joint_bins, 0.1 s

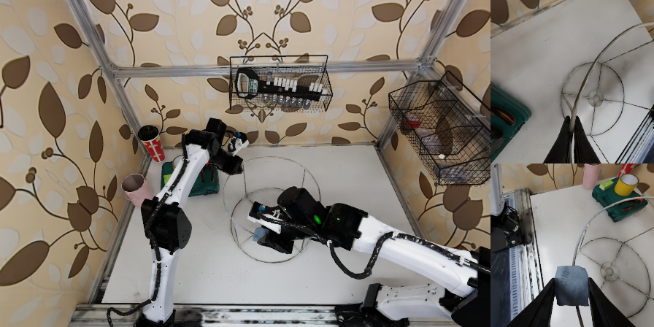R joints 51 72 63 -38 -11 -11, 193 -10 226, 27 64 -72, 92 -39 0, 44. L joints -23 133 138 -73 23 15, 460 43 196, 18 -50 -85, -71 -66 24, 4. Camera -107 42 879, 66 -3 -75, -9 -100 -4

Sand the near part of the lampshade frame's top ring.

132 136 134 129 137 138 0 128 128 128 128 128 129 0
